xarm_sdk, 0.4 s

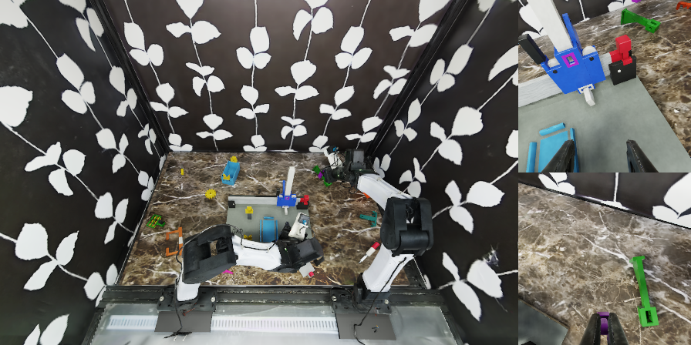R 491 -235 150, 66 37 -66, 41 -91 -9, 5. L 235 -79 106, 87 -17 -46, -28 -94 -18, 43. Camera -124 59 883, 63 0 -77, 1 -100 1
right.set_servo_cartesian([490.6, -235.0, 150.2, -172.2, -48.5, 18.6])
right.set_gripper_position(45)
left.set_servo_cartesian([235.0, -79.4, 105.8, -158.9, -60.2, -35.1])
left.set_gripper_position(395)

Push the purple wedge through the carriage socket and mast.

right.set_servo_cartesian([393.3, -191.1, 179.9, -145.8, -27.5, 0.7])
right.set_gripper_position(0)
left.set_servo_cartesian([180.2, -76.7, 174.5, -119.2, -58.2, -85.0])
left.set_gripper_position(404)
